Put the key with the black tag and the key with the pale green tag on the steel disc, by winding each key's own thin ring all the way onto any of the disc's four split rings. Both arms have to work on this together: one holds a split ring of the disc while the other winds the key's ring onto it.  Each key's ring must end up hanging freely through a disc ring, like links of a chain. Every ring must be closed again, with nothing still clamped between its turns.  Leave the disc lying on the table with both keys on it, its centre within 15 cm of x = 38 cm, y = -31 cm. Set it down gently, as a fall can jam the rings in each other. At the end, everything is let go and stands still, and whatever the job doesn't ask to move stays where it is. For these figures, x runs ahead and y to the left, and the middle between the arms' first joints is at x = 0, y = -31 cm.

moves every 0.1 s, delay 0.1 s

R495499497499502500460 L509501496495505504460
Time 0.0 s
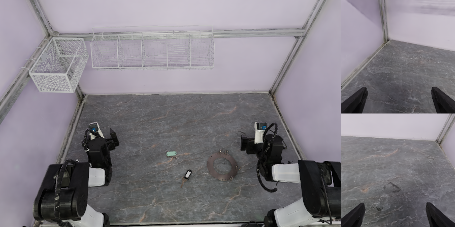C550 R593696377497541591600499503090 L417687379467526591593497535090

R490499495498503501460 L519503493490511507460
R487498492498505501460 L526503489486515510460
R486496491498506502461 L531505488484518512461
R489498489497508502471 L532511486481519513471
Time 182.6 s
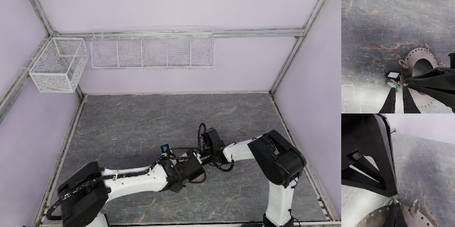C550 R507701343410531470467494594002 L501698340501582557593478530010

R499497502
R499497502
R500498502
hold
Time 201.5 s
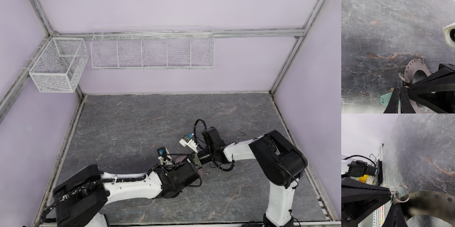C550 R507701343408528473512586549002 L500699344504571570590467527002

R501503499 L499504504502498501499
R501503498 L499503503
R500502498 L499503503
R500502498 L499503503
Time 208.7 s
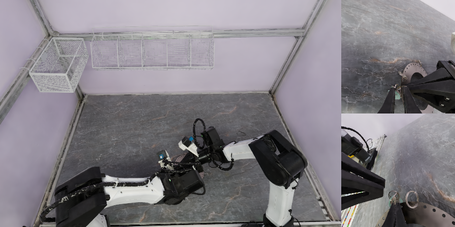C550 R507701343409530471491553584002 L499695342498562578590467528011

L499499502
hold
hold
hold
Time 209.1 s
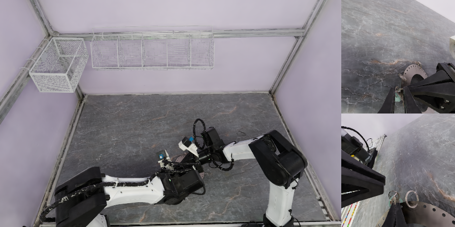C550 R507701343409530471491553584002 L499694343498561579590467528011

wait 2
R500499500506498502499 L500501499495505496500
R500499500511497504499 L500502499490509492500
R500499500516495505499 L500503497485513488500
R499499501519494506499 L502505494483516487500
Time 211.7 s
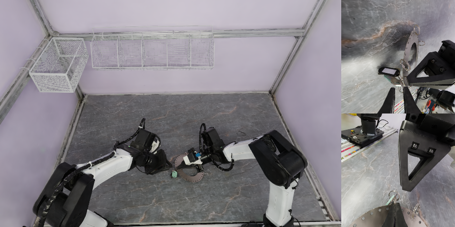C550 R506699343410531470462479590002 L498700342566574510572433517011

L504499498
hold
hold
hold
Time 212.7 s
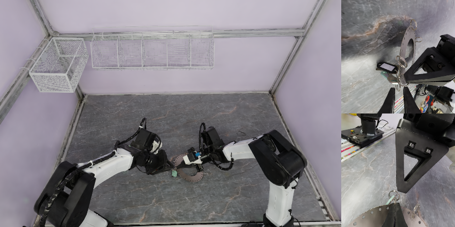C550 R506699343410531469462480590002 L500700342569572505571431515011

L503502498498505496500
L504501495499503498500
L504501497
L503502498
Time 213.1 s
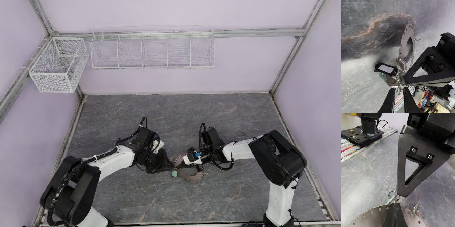C550 R506699343410531469462480590002 L500700342571571503570430515011

L503503498
L503501498
L503501498
L502501497
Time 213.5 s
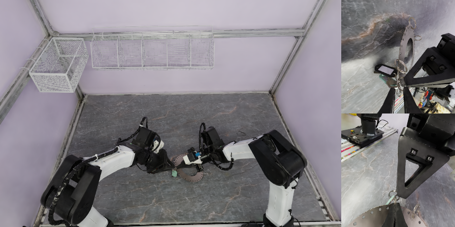C550 R506699343410531469462480590002 L501701342571570503570430514011

L502501498
L502501497
L502501498
L501501498
L500501498
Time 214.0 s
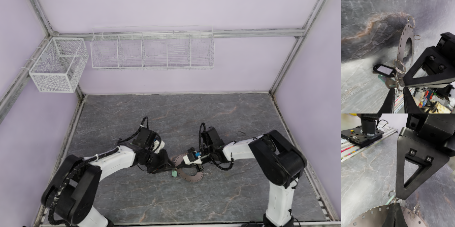C550 R506699343410531469462480590002 L502701342571570502569429513011

hold
L499501499
L499502499
L499502499
L499502499
L499502499
L499502499
L499502499
L499501499
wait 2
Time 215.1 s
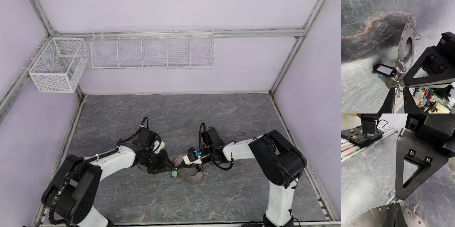C550 R506699343410531469462479590002 L501701342571570502569429514011

hold
L499501498
L499501498
L499501498
hold
L501498501
L501498501
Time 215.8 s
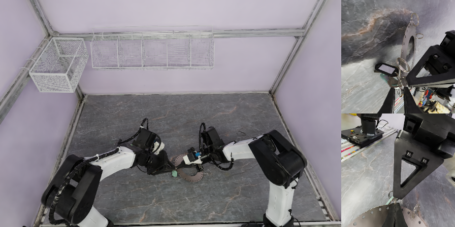C550 R506699343410531469462479590002 L501702341571570502569429515009

L501498501
L501498501
L501498501
L500498501
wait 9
L500498501501500500495
L500498501501500500495
L500499501501500500495
hold
hold
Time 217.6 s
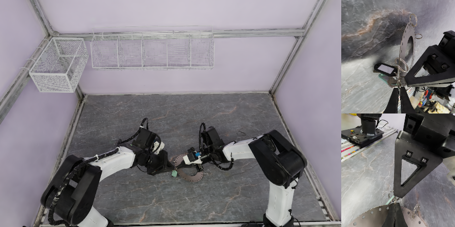C550 R506699343410531469462479590002 L501701341571570502569429514002

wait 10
R500500500497501499499 L500499500501498503500
R500500500494502499499 L500499501503495507500
R500500500491503498499 L500498501503492509500
R500501500490504497499 L499498501503490511500
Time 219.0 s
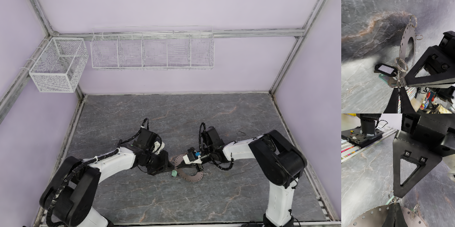C550 R506699343410530470463483591002 L501701342566575507573433513002

R500501499489504497499 L499499500502490511500
R500501499488504496499 L499499501502489511500
R501502498488504496499 L499499501502489511500
R501502498488504496499 L498498501502489512500
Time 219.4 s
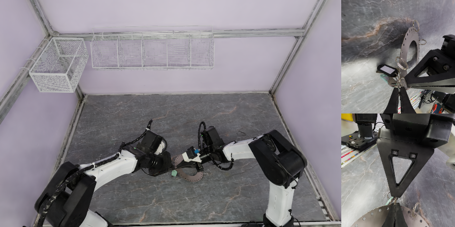C550 R506699343410530470466492594002 L501701341557581516579441516002

R501502498488504496499 L497498502503489512500
R501502498488504496499 L497498502503489513500
R501502498488504496499 L497498503504489513500
R501502498487504496499 L497498503504489513500
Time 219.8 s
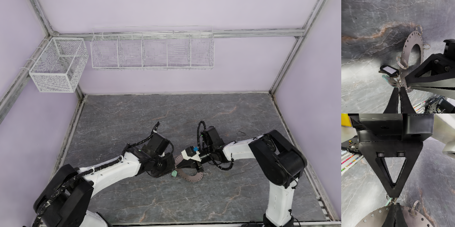C550 R506699343409530470469500595002 L501701341547585523584449518002

R501502498487504496499 L496498503504489513500
R501502498487504496499 L496498503504489513500
R501502498488504495499 L497499503504489513500
R501503499488504495499 L497500504504489513500
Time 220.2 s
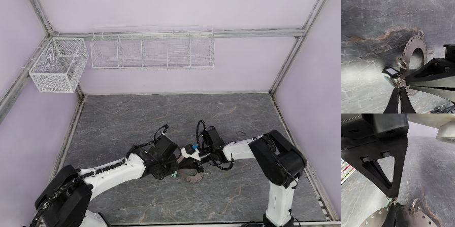C550 R506699343409529469471511595002 L501699341535588531588458521002

R501503499491504496499 L497502504502491510500
R501503499493503496499 L497503504501493507500
R501503499495502497499 L497503504500495504500
R501503499497502498499 L497504503499496503500
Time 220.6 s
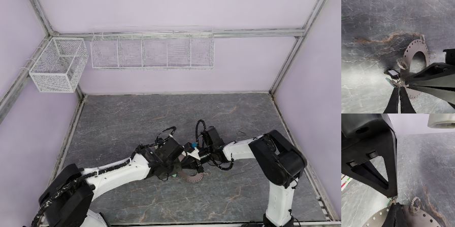C550 R506699343409529469473517595002 L501699342528589535590463524002

R501503499497501498499 L497504503499496503500
R501503499498501498499 L497504503499496503500
R501503499 L497503502499497503500
R501502499 L497503501
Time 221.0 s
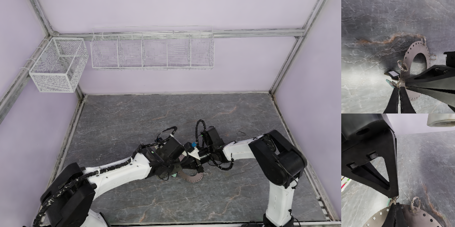C550 R506699343409529470474518595002 L501699343526590535589464526002

R501502499 L498502499
R501501498 L498502499
L498502499
L498502499
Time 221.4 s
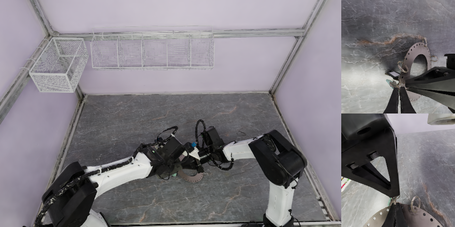C550 R506700343409530470475519595002 L501699343525590535589464527002

L498502499
L498501499
L498501499
L498501499
L498501499
R500501499494502498499 L500500500504497503500
R500501499488504496499 L501500500509495505500
R500501500483506495499 L500500501513493506500
R501500500481507494499 L498500502515492506500
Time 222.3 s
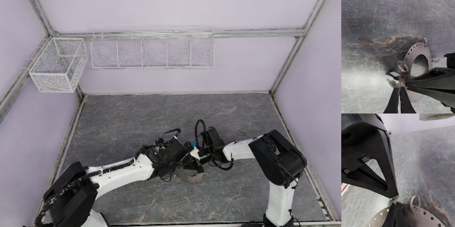C550 R506700343409529470479530593002 L501699342519589542591468527002

R501500500480507494499 L498501503516492504500
R500501501479507494499 L497501504517492503500
R500500500479508494499 L497501505518492503500
R500500501479508494499 L497501505518492503500
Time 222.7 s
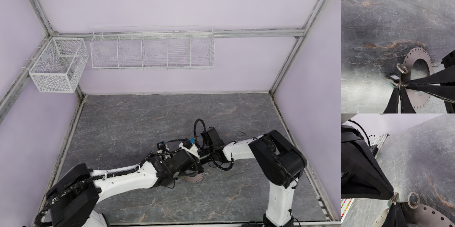C550 R507700342409529470486547587002 L501699342513583554591469527002

R500500501480507494499 L497501506519492503500
R499499502480507494499 L497500507519491503500
R499498501486505496499 L496499507515493502500
R499498501491503498499 L496498507510494500500
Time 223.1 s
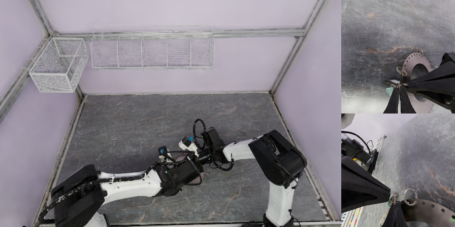C550 R507701342409530471496564577002 L501700342506574567591469527002

R499497501495502499499 L496498506507496499500
R499497501 L496498506505497499500
R499497501 L496498505505497499500
R499497501 L496498505505497499500
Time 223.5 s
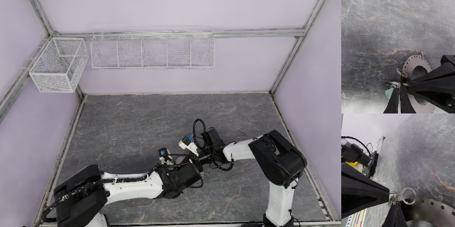C550 R507701342409530471498567574002 L501700342505573568591468527002

R499497501 L497498504504498499500
R499497501 L498498504503498500500
R499497500 L498498503
R499497500 L498498502
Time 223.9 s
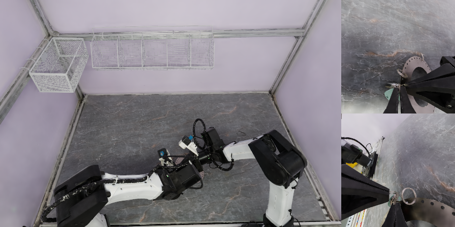C550 R507701343409530472499567575002 L501699342505571570591467527002

R500498499 L499499502
L499499501
hold
hold
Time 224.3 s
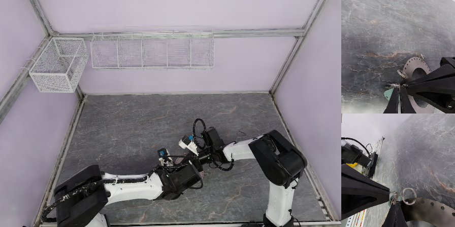C550 R507701343409530472499566575002 L501699343504571571590467528002

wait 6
R500499499494501499499 L501500501505498501500
R500499499488503497499 L501500501509496502500
R500499499483505496499 L501501501514495503500
R500499499480506495499 L501501502516494504500
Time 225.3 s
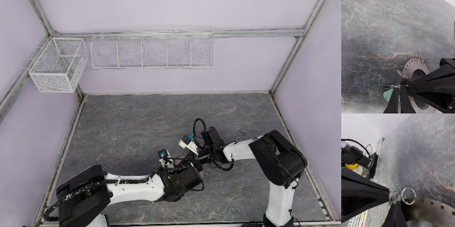C550 R507701343409530472503572569002 L501699343500564577591468527002

R500499499478507495499 L500501502517494503500
R499499499477507494499 L500501501517494503500
R499499498482505496499 L499501501512495501500
R499500497488503498499 L499501501507497501500
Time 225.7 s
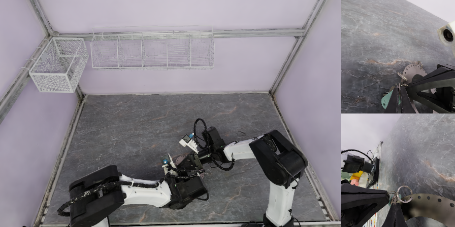C550 R508701343408530473510582556002 L501699343494552585591467527002

R499499497493501499499 L499501501503498500500
R499500497496500500499
R499501498 L499503499
R499502499 L500504498
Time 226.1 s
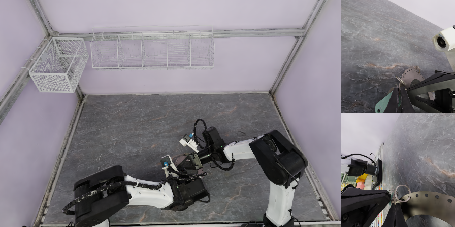C550 R508701342408528472511585551002 L501698344492548587590465527002

R499502499 L500504498
R499502500 L500504498
L500504498
L500503498
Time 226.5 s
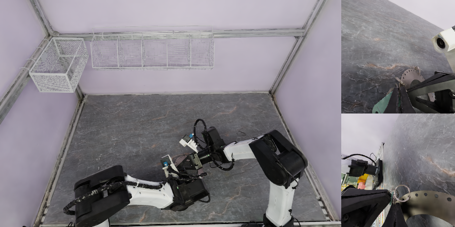C550 R507701342408528472511586550002 L501698344492548587590465528002

L500503498
L500503498
L500503498
L500503498
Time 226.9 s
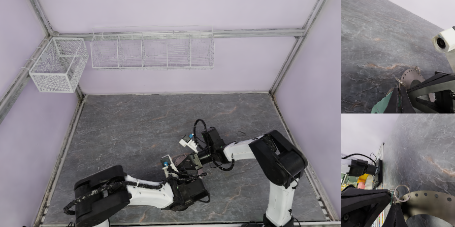C550 R507701342408528472511586551002 L501698344492549587590466528002

L500503498
L500503498
L500503498
L500503499
L500502499
L500502499
L500502499
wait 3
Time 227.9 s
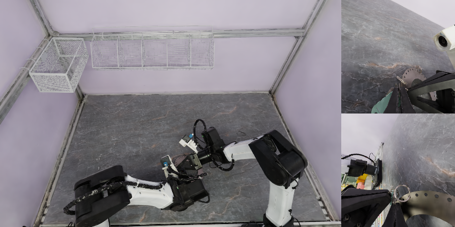C550 R507701342408529473512585551002 L500699344492549587590467528002

hold
R500500500497501499499 L502500499506499501500
R500500500495502499499 L503500499512497502500
R500500500493502498499 L501500500517494504500
R500499499491503498499 L501498500521493505500
R499497499493502499499 L500496501516494503500
R499495499495501500499 L500494502511496501500
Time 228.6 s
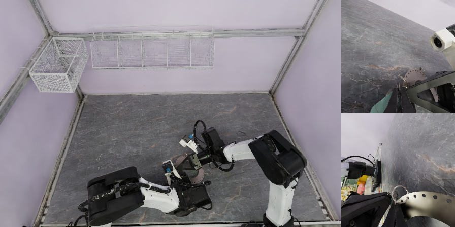C550 R508703342408530474516588545002 L501700343485534593591467527002

R499494500497500501499 L500493502506497500500
R499494500 L500493502504498500500
R499494499 L500493502504498501500
R499494499 L500493502504499501500
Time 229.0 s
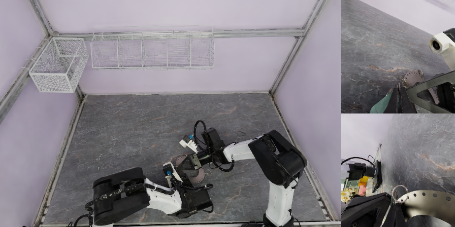C550 R508702342408530474517588544002 L501700343485534593590465527002

R499494499 L500494502504499501500
R499495499 L500494502503499501500
R500496499 L500495502
R500496500 L500496501
